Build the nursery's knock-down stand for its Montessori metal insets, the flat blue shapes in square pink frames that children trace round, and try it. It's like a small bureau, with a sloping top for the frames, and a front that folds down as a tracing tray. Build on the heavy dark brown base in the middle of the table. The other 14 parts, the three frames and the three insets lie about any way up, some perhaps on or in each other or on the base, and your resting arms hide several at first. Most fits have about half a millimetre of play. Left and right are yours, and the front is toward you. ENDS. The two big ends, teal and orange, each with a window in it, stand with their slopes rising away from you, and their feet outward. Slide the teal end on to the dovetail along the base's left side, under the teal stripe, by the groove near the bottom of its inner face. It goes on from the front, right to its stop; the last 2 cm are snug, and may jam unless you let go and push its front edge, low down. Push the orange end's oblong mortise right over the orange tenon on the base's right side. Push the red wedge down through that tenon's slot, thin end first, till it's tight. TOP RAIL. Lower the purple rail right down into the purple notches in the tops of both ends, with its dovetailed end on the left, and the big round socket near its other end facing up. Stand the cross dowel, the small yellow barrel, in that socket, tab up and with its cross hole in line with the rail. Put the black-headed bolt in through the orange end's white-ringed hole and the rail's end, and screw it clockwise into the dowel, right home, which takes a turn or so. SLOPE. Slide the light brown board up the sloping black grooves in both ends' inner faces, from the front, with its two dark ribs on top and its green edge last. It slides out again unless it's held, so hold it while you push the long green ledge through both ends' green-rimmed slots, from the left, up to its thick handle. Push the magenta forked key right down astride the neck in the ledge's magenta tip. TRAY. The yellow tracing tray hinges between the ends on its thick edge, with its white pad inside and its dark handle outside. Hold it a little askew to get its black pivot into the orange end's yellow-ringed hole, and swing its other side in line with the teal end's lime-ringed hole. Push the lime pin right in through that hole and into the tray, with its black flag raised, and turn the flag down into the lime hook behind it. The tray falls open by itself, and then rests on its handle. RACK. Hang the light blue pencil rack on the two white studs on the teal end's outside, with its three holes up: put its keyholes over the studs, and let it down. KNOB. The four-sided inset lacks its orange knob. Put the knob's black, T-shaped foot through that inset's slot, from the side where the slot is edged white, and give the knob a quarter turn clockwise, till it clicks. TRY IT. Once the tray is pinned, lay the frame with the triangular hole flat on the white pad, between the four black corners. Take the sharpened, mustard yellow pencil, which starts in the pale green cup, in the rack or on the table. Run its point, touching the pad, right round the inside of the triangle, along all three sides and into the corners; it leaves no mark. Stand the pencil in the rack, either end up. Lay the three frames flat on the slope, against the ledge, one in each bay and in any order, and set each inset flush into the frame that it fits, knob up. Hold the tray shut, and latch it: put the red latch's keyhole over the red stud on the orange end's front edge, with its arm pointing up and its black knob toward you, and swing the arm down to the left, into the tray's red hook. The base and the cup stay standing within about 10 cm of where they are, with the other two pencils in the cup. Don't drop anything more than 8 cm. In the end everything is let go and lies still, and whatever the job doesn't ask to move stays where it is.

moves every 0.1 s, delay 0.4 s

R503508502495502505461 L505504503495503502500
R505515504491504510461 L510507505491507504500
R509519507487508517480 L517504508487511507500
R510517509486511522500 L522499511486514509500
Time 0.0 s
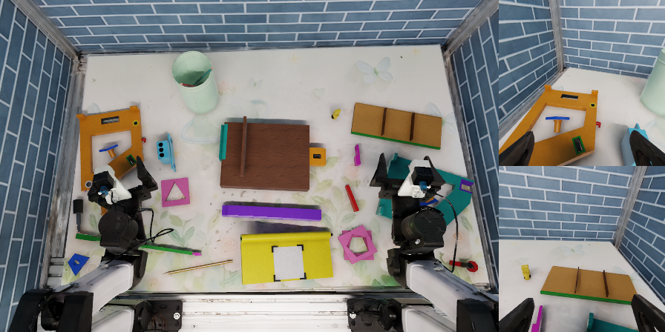C575 R588678307513511599599488489083 L419682304470514594595500531093

R514515506484515525500 L526495510484517511500
R516517502482518527500 L530497506482520512500
R518518497480521528500 L531496499480521512500
R519520494479523528500 L532496494480522512500
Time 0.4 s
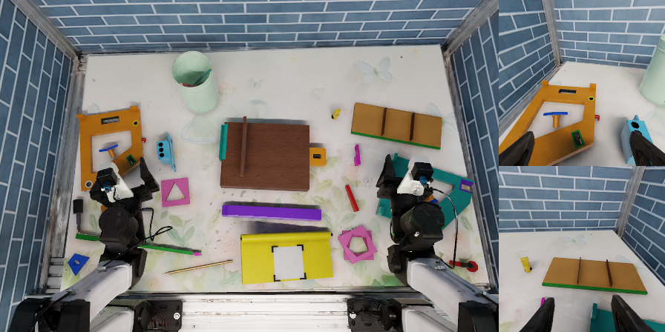C575 R589683309514522596599498486054 L421682305474521594597506525093

R520521490478527528500 L533494490479524512500
R521521488478530528500 L534494486479525512500
R522520486477534527500 L536493483479527512500
R523522485476537526500 L538492479479529512500
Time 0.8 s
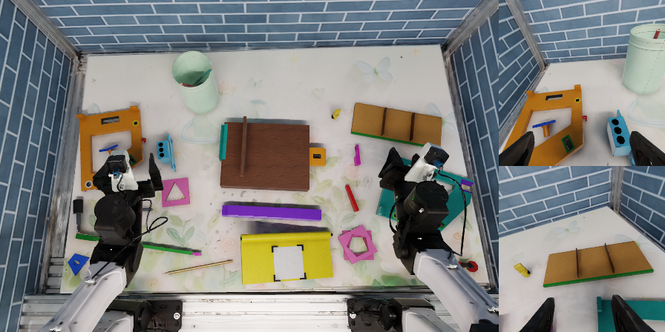C575 R593685312521545587592521467054 L430676307491533594598519503093

R523524483476541524500 L540489477479532512500
R524523481476544521500 L541487474479534511500
R524521479476547517500 L544483473479537510500
R525517477477548514500 L547483472479539508500
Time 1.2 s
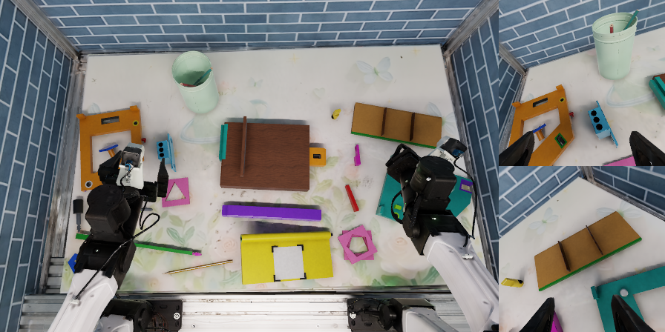C575 R598687313529566569570534438054 L440670304508548587593528476093

R525515476478549509500 L549483471479540507500
R526512474478549505500 L549483468480541505500
R525512476479547500500 L547480465481540502500
R523511477480544497500 L546476464482540500500
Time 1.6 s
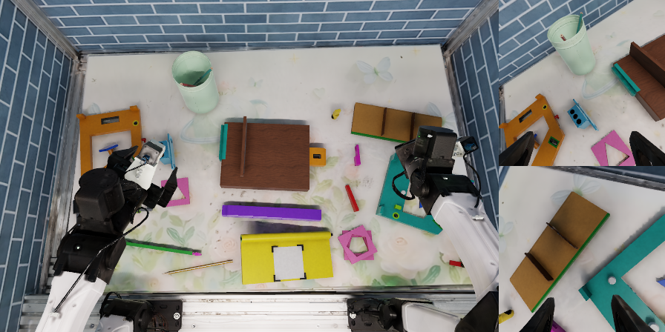C575 R604692314536584540532529410054 L452661301530563572577529443093

R521509478482536495500 L545475464483539497500
R519508479484530493500 L544474465484538496500
R516506480488521493500 L541476467485535494500
R514507482490515494500 L539477470486532493500
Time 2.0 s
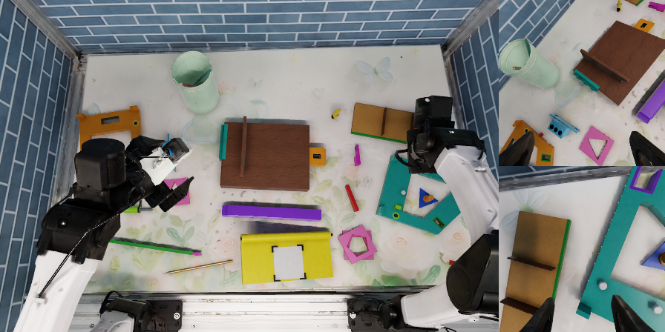C575 R611696315542590509490515402054 L465652297549574547549521415093

R512507483492509495500 L532481473488526492500
R512507487494506495500 L527483476489522492500
R511507488494503495500 L520487478491517493500
R510507488494502496500 L516488481493513494500
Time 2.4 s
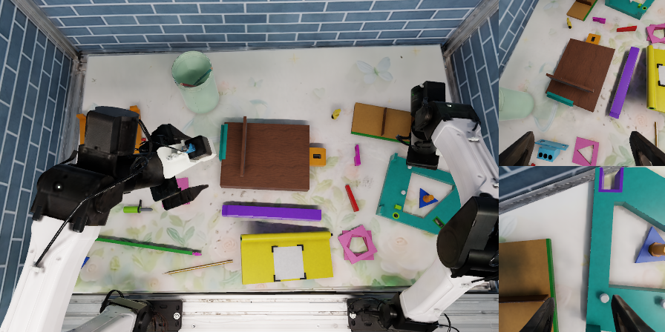C575 R614699314544590495472508404054 L476644294561575524523511403093

R509507487494502496500 L513491483494510495500
R508507487493502496500 L511491486495509495500
R507506487493502496500 L510492489496507496500
R507505488493501496500 L508494490496506496500
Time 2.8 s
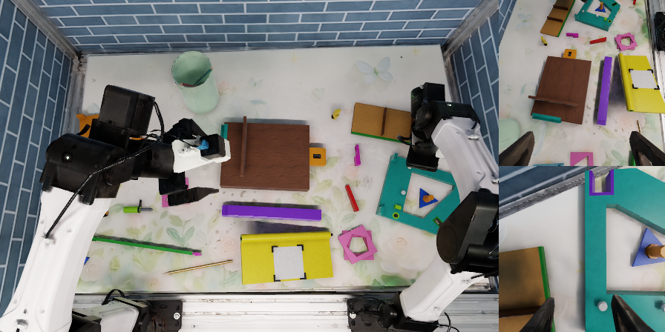C575 R615700314544590493468508405054 L483641291567574508507504400093

R507503488494501496500 L507495490496505496500
R507503488494501496500 L506495491496504496500
R505503489494501497500 L505495492497503497500
R504502491495501498500 L505495493497503497500
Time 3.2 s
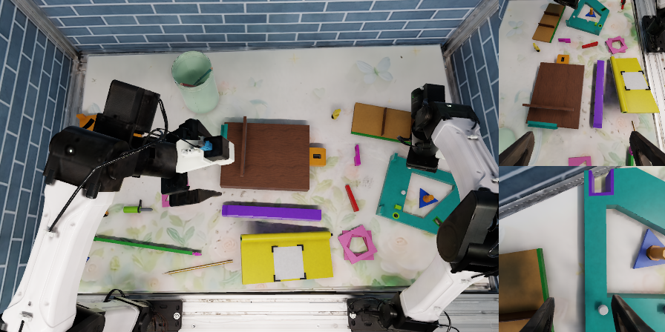C575 R615701313544590492468508406054 L484639290569573504503503400093

R502501493497501499500 L505495493497503497500
R501499496 L504496494497503497500
R500499498 L503498495498502498500
L501500497
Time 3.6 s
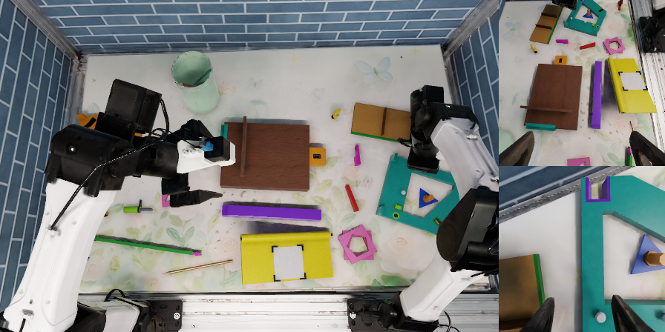C575 R617702311547588488467505406054 L485639289569572502501502400093

hold
R499499501
R499498501
R499498501
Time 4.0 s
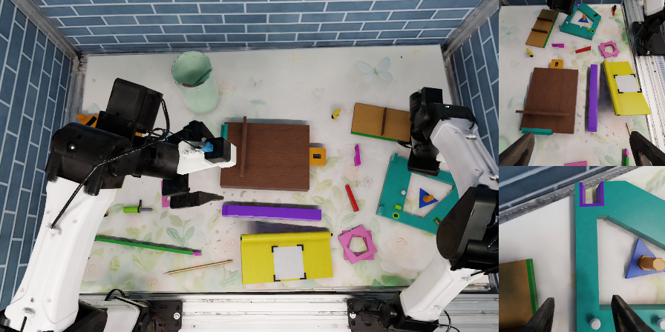C575 R617703310547587487467504406054 L486638288571571499499500400093

R499498501
R499498501
R499498501
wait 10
R502504499500500500500
R505510498499500499500
R507515496
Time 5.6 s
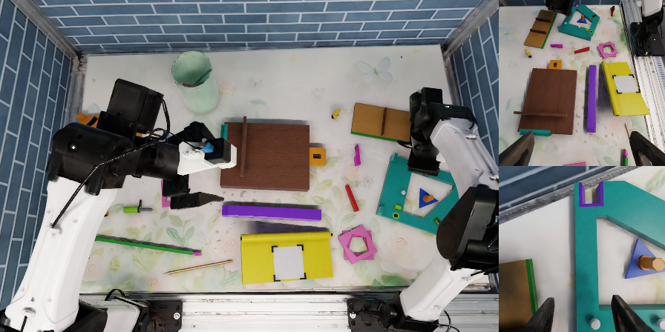C575 R617702310547587487467504406054 L486638287571570499499499400093

R509519495498499499500
R510521497
R510523499
R509521500
R508521499498499499500
R507518500497499499500
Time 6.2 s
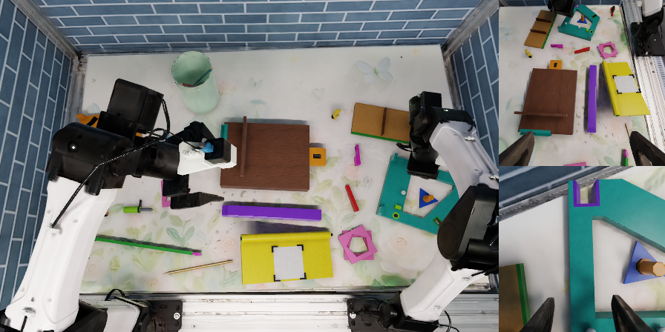C575 R619706308547587486466503406054 L486638287571570499499499400093

R506516499497499499500
R505516498496498499500
R504515498496498499500
R504515498496498499500
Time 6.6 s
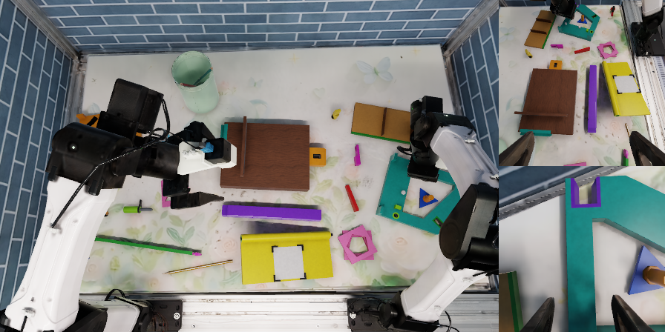C575 R620708308547587487465504406054 L486638287571570499499499400093

R504515497496498499500
R504514497495498499500
R504512497496499499500
R503507498
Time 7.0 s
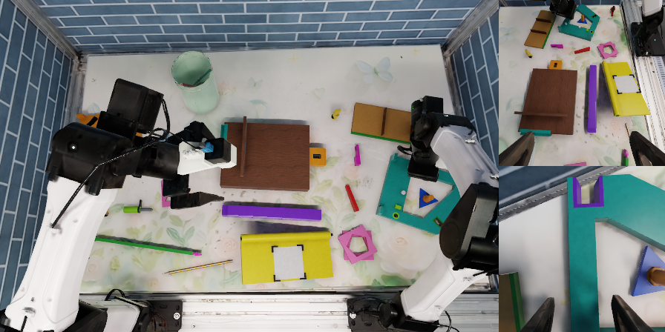C575 R620709308547587487466505406054 L486638287571570499499499400093

R502501500
hold
hold
hold
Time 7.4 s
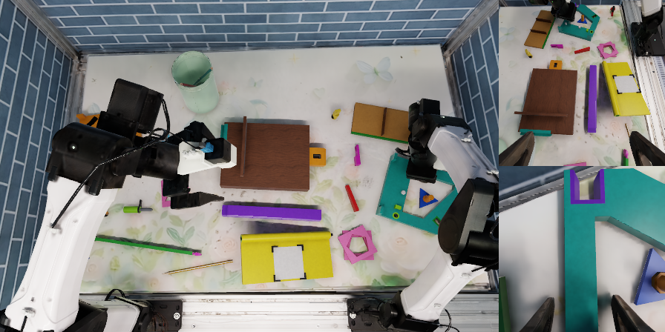C575 R621713307547587484467501406054 L486638287571570499499499400093

hold
R500499500500500500460
R500499500500500501460
R500499500500500501465
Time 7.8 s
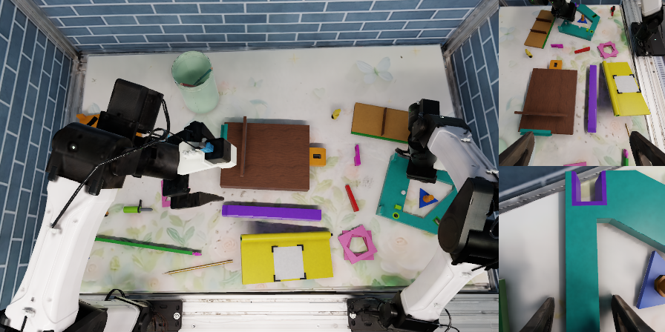C575 R621713307548586484467501406054 L486638288571570499499499400093

R499499500500500501473
R499499500500500501473
R499499500500500501473
hold
